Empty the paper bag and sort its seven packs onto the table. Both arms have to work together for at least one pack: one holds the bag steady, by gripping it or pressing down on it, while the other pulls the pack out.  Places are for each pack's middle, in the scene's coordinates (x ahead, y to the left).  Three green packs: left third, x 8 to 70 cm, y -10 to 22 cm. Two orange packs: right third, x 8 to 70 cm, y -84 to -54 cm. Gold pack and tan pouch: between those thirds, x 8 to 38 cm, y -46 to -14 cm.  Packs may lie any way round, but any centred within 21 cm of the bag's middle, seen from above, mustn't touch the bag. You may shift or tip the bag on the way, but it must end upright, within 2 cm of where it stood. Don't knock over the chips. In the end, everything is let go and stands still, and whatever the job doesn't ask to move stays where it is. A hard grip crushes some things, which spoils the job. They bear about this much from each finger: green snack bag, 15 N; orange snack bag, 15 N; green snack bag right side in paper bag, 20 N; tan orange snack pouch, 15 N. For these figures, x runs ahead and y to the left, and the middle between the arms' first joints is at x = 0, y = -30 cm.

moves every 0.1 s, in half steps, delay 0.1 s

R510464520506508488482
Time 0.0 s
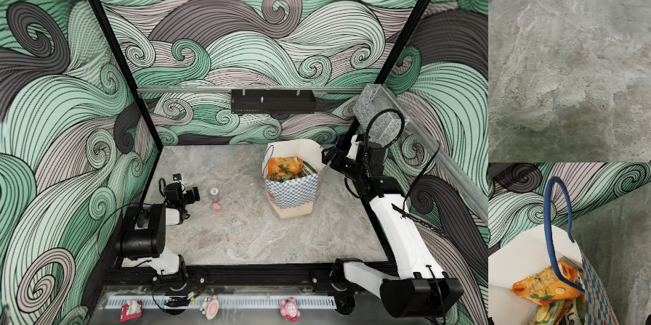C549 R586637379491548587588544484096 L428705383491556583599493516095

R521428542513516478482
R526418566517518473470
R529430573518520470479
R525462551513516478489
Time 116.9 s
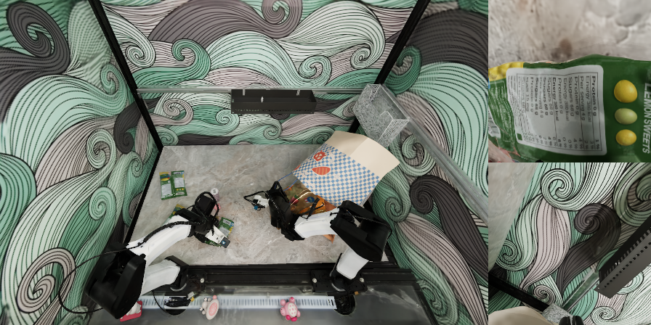C549 R536677376508511599448416514004 L465710335520595523445530422029

L396518479477464522500
L407518478477468519500
L420518479479474518500
L445514478483484515500
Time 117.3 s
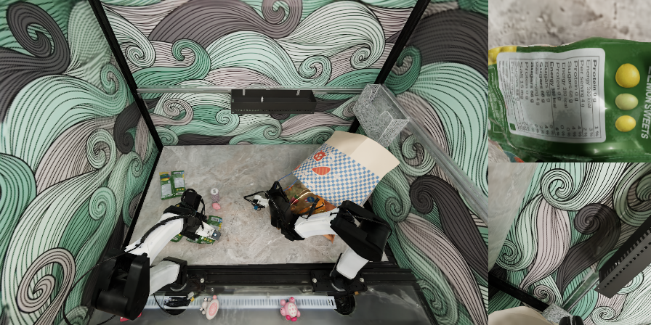C549 R536677376508511599448416514004 L451711336511598519462522410030

L463508490490490507500
L471502501496490505500
L469502505498490504500
L477504512500492503500
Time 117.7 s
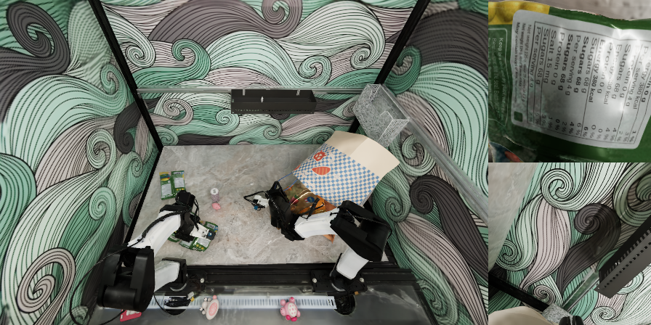C549 R536677376508511599448416514004 L444713332505599510470511405029

L483504520506494501500
L486504525507494500500
L484504529510494500500
L485506531510494500500
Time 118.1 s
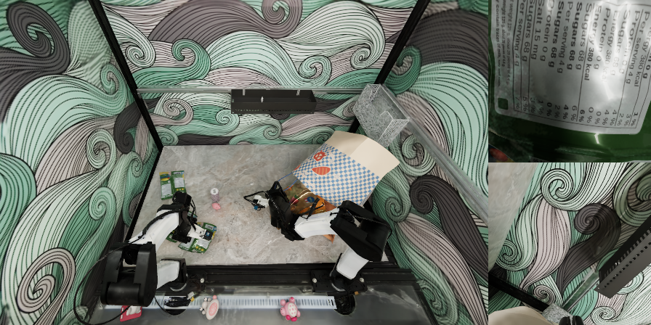C549 R536677376508511599448416514004 L441714331503600507475507404029

L492504530512496499500
L494502529512498499500
L496502528511500502500
L496502528511500502500
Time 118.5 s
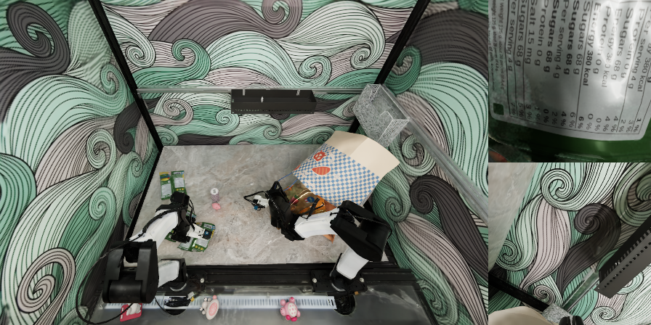C549 R536677376508511599448416514004 L440715331503600506477507403029

L500500500500500500500
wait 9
R487500499 L500470503
R474502502501502502497 L500440503
R462504503500504503497 L501412504
R467502502 L501420512
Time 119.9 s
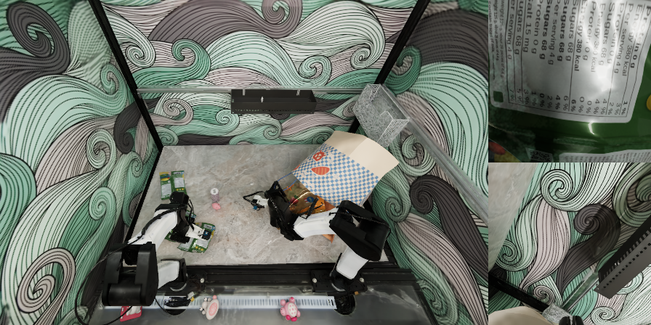C549 R535677376509511599447416514004 L440712329503600505477505403029

R468502501 L502418513
R471504501500506503497 L504418509
R465508503498508501497 L503400515
R471506501498506501497 L503420515
